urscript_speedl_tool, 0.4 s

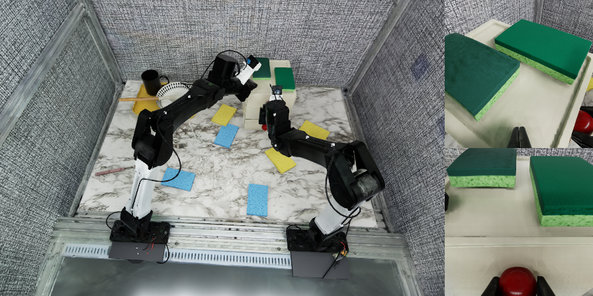R 186 709 648, 5 32 95, 100 -1 -5, 31. L 119 661 702, 76 43 49, 54 1 -84, 0. Camera 900, 0 84 54, 100 0 0

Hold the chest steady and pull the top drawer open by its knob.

speedl(in_tool([-0.045, 0.004, -0.133, 0.00, 0.00, 0.00]), a=5) # right
rq_move(255) # right
speedl(in_tool([-0.001, -0.001, -0.001, -0.01, 0.04, 0.02]), a=5) # left
rq_move(255) # left
